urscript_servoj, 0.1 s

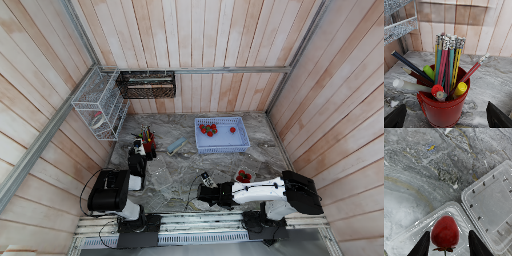R joints 77 86 43 -35 24 45, 128 -58 49, 44 10 -89, 46 -88 13, 47. L joints 0 89 14 65 -3 -4, 377 316 130, 98 6 -17, 7 -100 4, 94. Camera -125 51 900, 63 -2 -78, -3 -100 -1
servoj([1.3406, 1.4950, 0.7515, -0.6033, 0.4213, 0.7894]) # right
rq_move(127) # right
servoj([0.0061, 1.5480, 0.2454, 1.1370, -0.0588, -0.0620]) # left
rq_move(0) # left

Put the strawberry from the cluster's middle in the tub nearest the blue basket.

servoj([1.2084, 1.4265, 0.9006, -0.7480, 0.3818, 0.6919]) # right
rq_move(110) # right
